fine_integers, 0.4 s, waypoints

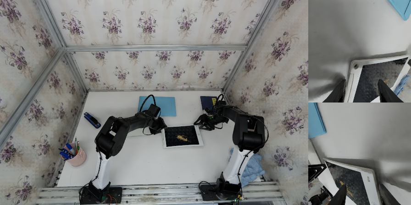R 381 -263 39, 15 61 -78, -20 -75 -63, 48. L 366 -30 27, 15 -57 -81, 25 -77 59, 46. Camera -129 56 882, 65 -3 -76, -3 -100 2
38092,-26319,3897,-24472,3210,-982,4833,36608,-2983,2713,24797,3814,841,4630

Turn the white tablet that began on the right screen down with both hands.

39232,-24384,6277,-23982,3085,-821,4788,38378,-5168,7207,23901,2993,1080,4628
